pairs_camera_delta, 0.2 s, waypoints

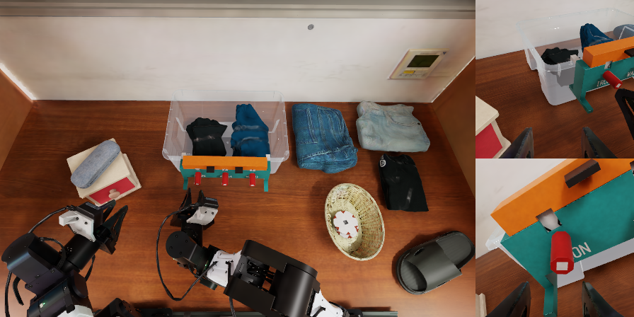R -124 101 739, -6 -83 56, 86 25 45, 32. L -285 117 617, 39 -65 65, 91 36 -19, 32. Camera 820, 1 -47 -88

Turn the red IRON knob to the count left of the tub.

R: position x=+3 y=-4 z=+3 rotation rx=-0.3 ry=+0.2 rz=+0.2 grip=-1 | L: position x=+0 y=+0 z=+0 grip=-1
